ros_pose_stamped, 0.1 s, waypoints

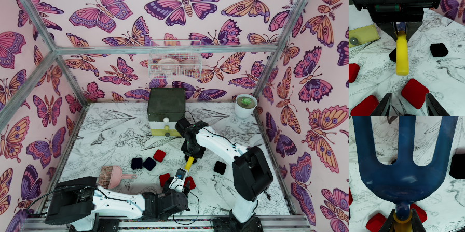R 287 -131 112, 11 -6 -99, -46 -89 0, 20. L 164 -76 115, 77 -45 -46, -50 -87 0, 45. Camera -119 -44 907, 64 0 -77, -1 -100 -1
right_pose: {position: {x: 0.2871, y: -0.1312, z: 0.1118}, orientation: {x: 0.970, y: -0.234, z: 0.062, w: 0.015}}
right_gripper: {position: 0.0202}
left_pose: {position: {x: 0.1636, y: -0.0761, z: 0.1148}, orientation: {x: 0.824, y: -0.222, z: 0.504, w: 0.135}}
left_gripper: {position: 0.0447}

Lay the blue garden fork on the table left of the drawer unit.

right_pose: {position: {x: 0.2873, y: -0.1315, z: 0.1118}, orientation: {x: 0.970, y: -0.235, z: 0.057, w: 0.015}}
right_gripper: {position: 0.0000}
left_pose: {position: {x: 0.1677, y: -0.0721, z: 0.1186}, orientation: {x: 0.822, y: -0.201, z: 0.517, w: 0.130}}
left_gripper: {position: 0.0451}
